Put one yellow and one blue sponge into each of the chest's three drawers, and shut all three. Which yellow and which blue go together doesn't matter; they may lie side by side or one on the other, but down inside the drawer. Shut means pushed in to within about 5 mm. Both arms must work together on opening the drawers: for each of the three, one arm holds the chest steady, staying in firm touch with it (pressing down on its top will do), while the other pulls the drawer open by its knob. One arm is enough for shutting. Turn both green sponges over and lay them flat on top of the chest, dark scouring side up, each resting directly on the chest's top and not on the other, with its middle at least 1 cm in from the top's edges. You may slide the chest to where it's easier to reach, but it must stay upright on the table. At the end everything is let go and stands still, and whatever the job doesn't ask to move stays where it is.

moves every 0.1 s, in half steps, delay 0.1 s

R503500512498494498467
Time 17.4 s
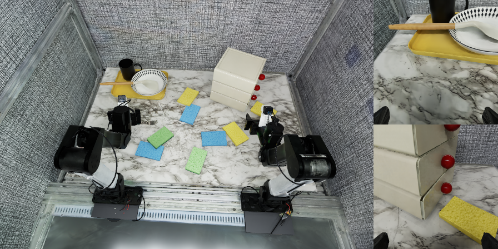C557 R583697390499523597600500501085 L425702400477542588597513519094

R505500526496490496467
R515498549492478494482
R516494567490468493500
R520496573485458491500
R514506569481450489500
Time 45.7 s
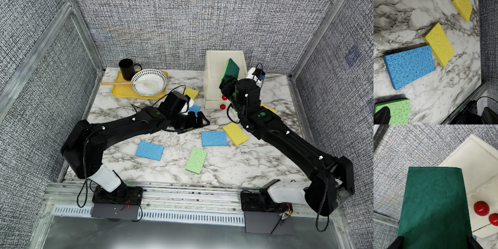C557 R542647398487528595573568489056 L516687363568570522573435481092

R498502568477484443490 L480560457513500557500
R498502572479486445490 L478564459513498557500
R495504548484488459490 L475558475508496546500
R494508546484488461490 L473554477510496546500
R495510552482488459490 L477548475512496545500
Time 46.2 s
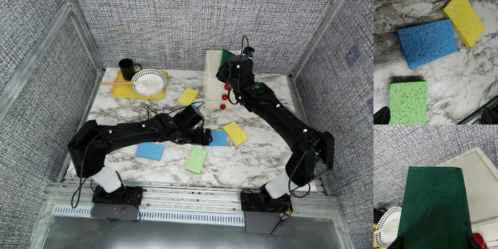C557 R541648413491542590590542489056 L516696353548585524587458473092

R495500552486490465490 L481540481512496539500
R495512558484490463490 L483540473514498539500
R495524556482490461490 L477540475516496541500
R495518554484492465490 L477534481516494539500
R497530554484492465490 L479528485514494533500
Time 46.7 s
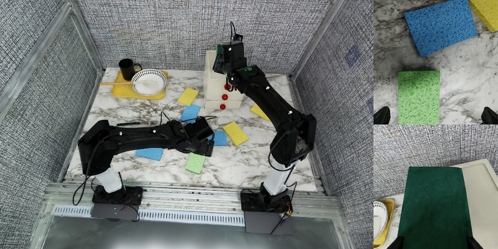C557 R539649428496550587597521493056 L517701346531590530592480466092

R501538554482492465490 L476524493511492527500
R503532550484494467490 L476518499509492522500
R506538542487496475490 L476518499509492520500
R510540530489498481490 L480516497509494520500
R509532524493500484490 L482516495509494518500
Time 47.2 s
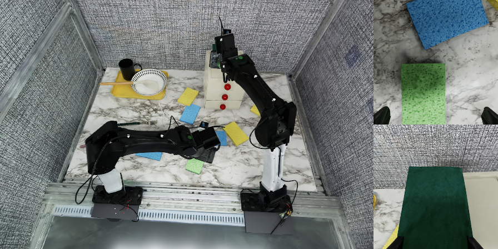C557 R538658439500557582600504497057 L516704343522591534593492464092

R509520520495500490490 L484514499509494516500
R507514516498502494490 L482512503507492514500
R505510514 L482510505505492512500
R505510512 L484510507505492510500
R503512512 L484510505505492510500
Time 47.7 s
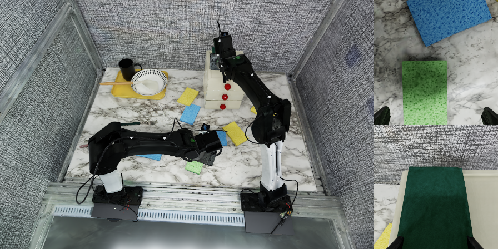C557 R539662441502559581600501497057 L515704343519591536593495463092

R503506510 L484512505503492510500
R503508510 L486510503502494508500
R503512512 L490506503502496504500
R501514512 L494500502
R501516510
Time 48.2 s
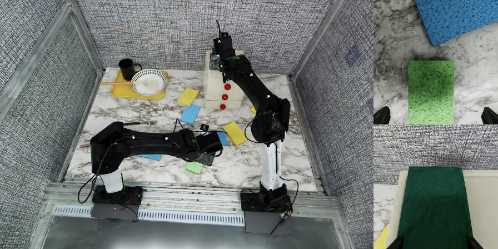C557 R539662442502558581600501497057 L514705344515591538594499466092

R500516506
R500514504
R500512504
R502510504
R502508504
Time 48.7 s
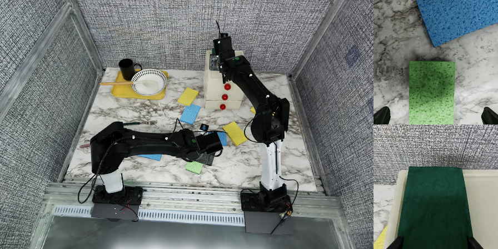C557 R539664443502559581600501497057 L514705344515591538594499467092

R502508502
R502506502
hold
hold
hold
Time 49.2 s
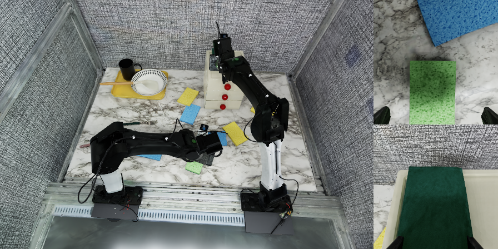C557 R539664443503558581600501496057 L513706344514591538594499467092

hold
hold
R500502498500500498537
R500502498500500498537
R500502498500500500531
hold
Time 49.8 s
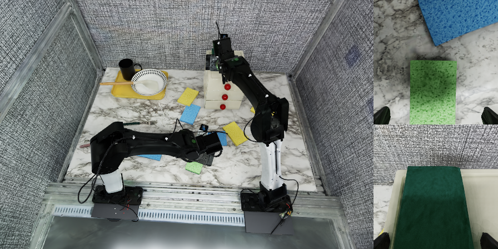C557 R539665443503559581600500496092 L513706344514591538594500467092

R498496500
R498492500
R498494500
R498494500 L500514504
R498494500 L496532508
R498476496 L497552512500502500500
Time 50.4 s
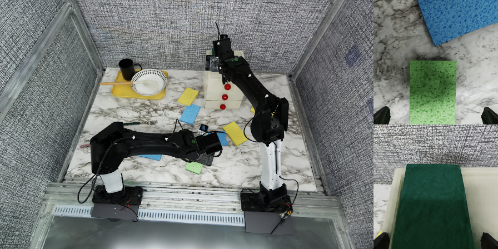C557 R539665443504559581600500496092 L513707343514591538594499466092

R498456492 L501562516
R497440488 L507558518
R497436484 L509554518
R497456482 L509546512
R497478480492498496500 L509538510
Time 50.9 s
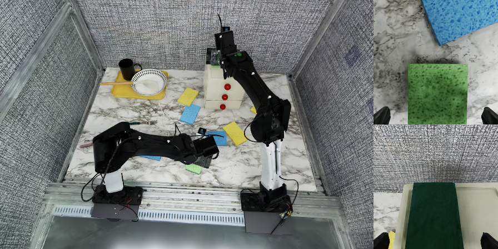C557 R539653443502554584600502496092 L512715345515591539594499466092

R497500484490498495500 L506532508
R499506484488500495500 L502532506
R497502486490500497500 L500534506496502504500
R497494486492500496500 L498536504496502504500
R499492484494500496500 L496536504496502506500
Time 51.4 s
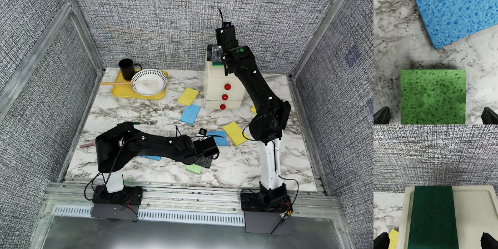C557 R540650442503556582600501496092 L514717346517590539594497465092

R499490484 L496534504496500506500
R499492484 L498534504496500506500
R497496486 L496530504496500504500
R497500488 L496526504496500504500
R495508490 L496524504496500504500
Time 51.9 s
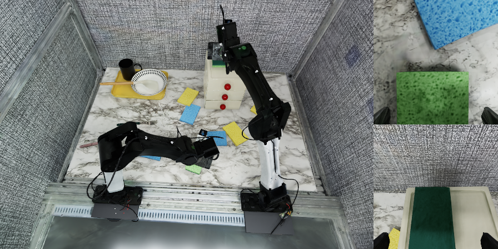C557 R540648441503557582600501496092 L514719346517590539594498465092

R496506492 L496522504496500504500
R496504492 L496522502496500504500
R496504492 L496522502496500506500
R496502494 L496520500496500506500
R494502496 L498512500
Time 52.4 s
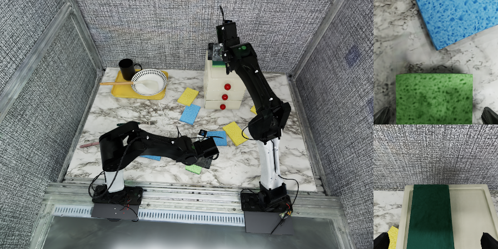C557 R540648440504558581600500496092 L513722346515591538594499465092

R494500496
L502496502
L502496502
L502496502
L502496500
L502496500
L502496500
hold
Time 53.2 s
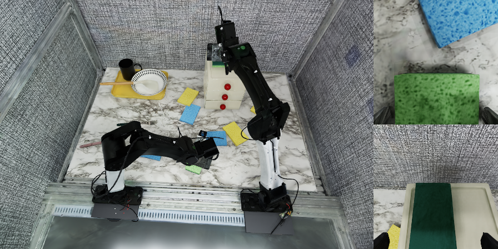C557 R540648440504558581600499496092 L513722346515592538594499465092

hold
hold
hold
hold
hold
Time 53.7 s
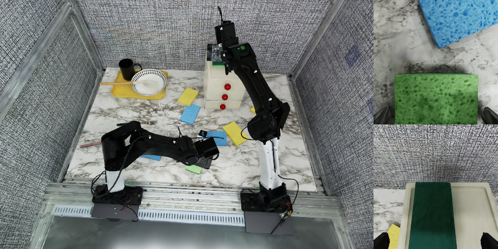C557 R540649440504559581600499496092 L513722346515592537594499465092

hold
R502496500
R502496500 L500500500500500500460
R502496500 L500500500500500500460
R502494502 L500500500500500500460
R500492500 L500500500500500500460
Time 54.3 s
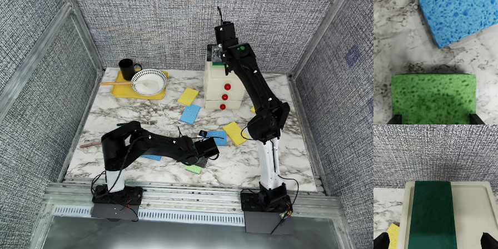C557 R540649440504559581600499496092 L513722346515592537594499465057

R500492502 L500500500500500500460
R500492500 L500500500500500498460
R500490498502498506500 L500480498
R500490498503498512500 L498460494
R498488492503496522500 L500434498497496490490
R495478484504494530500 L504412504497494480490
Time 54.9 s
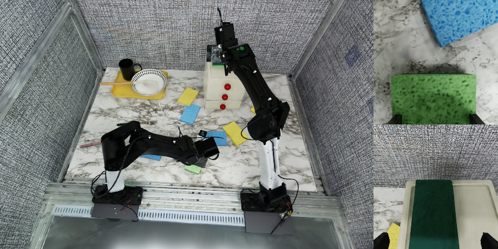C557 R539652440502561579600501496092 L512720346514592537594500465057

R497460474508494544500 L509406516494490464490
R496444470513494553500 L509412526492486456490
R494442464513492559500 L510426532491484452490
R488442465513492563500 L516436531491486448490
R484450461511490563500 L520444531491486446490
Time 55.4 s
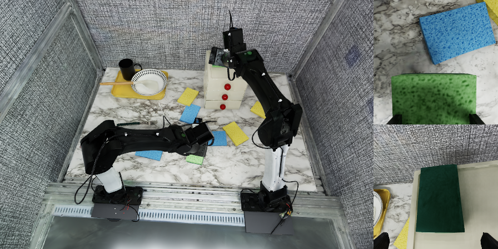C557 R540651433485560579596528497092 L514703352532587536594477473057

R482458457511490563500 L524440535491488442490
R481462451511490563500 L528432541493488438490
R481460447511490563500 L530426542495488436490
R483456443511488563500 L534422544497490436490
R483456439511488563500 L534418546499490436490
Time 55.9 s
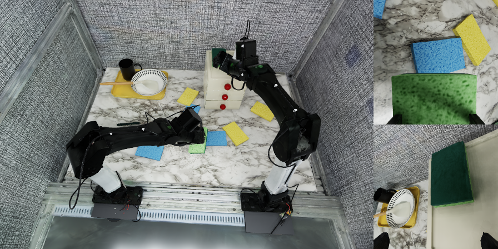C557 R539652422465551578581559498092 L515694361553576537584448485057

R484462433511488563500 L533416548501490434490
R484466429509486564500 L531412550501490434490
R486472423509486562500 L531406552502490432490
R486472421509484562500 L531402554502490432490
R488476417509484560500 L529402553505492434490
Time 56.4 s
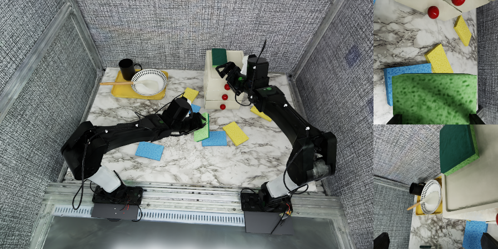C557 R538654406446536576554584498092 L518684372571556543564423495057

R487478415509484558500 L527408551505492436490
R489472437508486546500 L522428537503496448490
R491474436508486542500 L520438535501496452490
R492478432508484542500 L516440535501496452490
R496490430506486538500 L512444533502498456490
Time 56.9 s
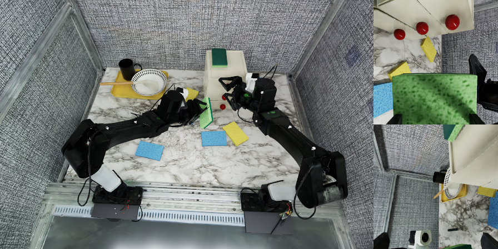C557 R537657392434520573528596499092 L521672381581534548539408500057

R496492430504486536500 L508442534504498456490
R495486438506486534500 L507442528504500458490
R497488442506488530500 L507444524504500460490
R497488452507488524500 L507450518506500464490
R500486458507490520500 L505454514506502468490
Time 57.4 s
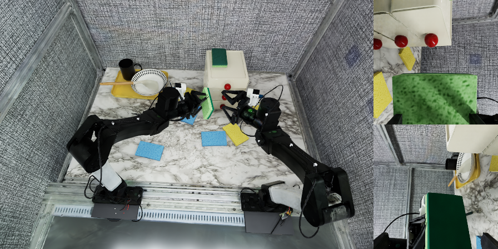C557 R537660380428509569510599497092 L521666388584519551521402503057

R500488464507490516500 L503458512507502472490
R500488468507492514500 L501462510507502476490
R499490474507494512500 L500466506507502478490
R499492478507494510500 L500470504507504482490
R499492484506494506500 L500470504507504482490
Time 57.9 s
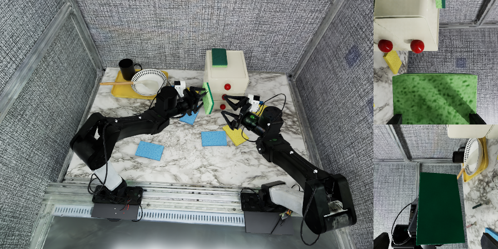C557 R537660376426503567501600497092 L522662390584510553510401503057

R499490488506496504500 L498470506505504480490
R499488490506496502500 L498468508505502480490
R499490490506496500500 L498472504507502482490
R500492492506496500500 L500472500507504486490
R500494492506498500500 L500476498507504488490
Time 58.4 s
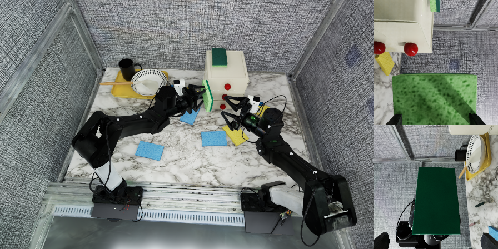C557 R536660375425502566499600497092 L521660392585505553504400504057

R502496494 L500480498507504490490
R502498496 L500482498508504492490
L500482496508504492490
L500486496508502494490
L500490496506502496490
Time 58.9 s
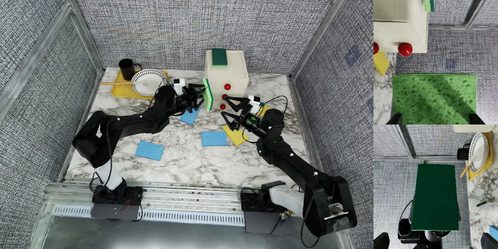C557 R537659374425500566499600499092 L521658392585501552500400501057

L500498498
hold
L500506500
L498506500
L498502500
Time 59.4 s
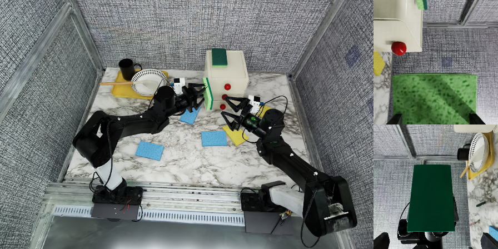C557 R537659374425500566500600500092 L521658391586499551499400500057

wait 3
R484496509
R469492518
R455490526
R450482531502498500500
R459474528
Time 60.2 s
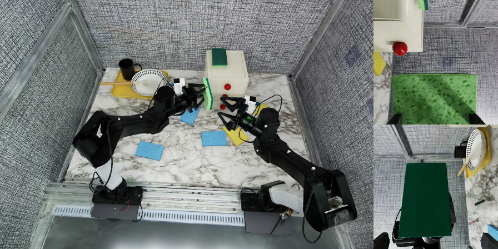C557 R531661376423503564501600497092 L521658392586500552500400500057

R467472526506502502500
R469476522506504502500
R471478520504504502500
R475480517
R479480517 L500496500
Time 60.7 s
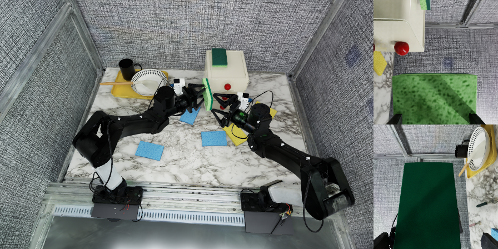C557 R526660379424503565501600497092 L521658392586501552500400501057

R479480515 L500496500
R475482515 L500496500
R475480513
R481480511 L500496500
R488480509
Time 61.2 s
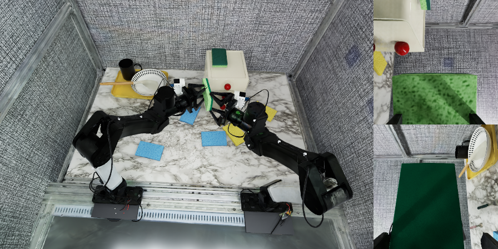C557 R523660380424503565501600497092 L521658392586501552500400501057

R490480509
R490482507
R490484505
R494492502
hold
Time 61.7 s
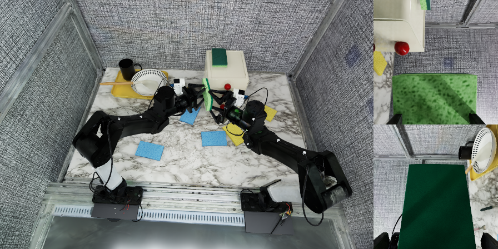C557 R522657381424501565500600499092 L521658392586501552500400501057

hold
hold
hold
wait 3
R500500500500498500460
R500500500500498500460
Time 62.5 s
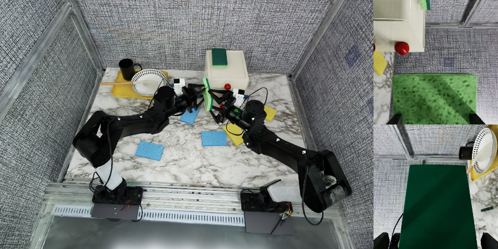C557 R522658382425501566501600499066 L521658392586500552500400501057

R500500500500498500460
R500496498502500502460
R502496500502500502460
R502496500502500500460
hold
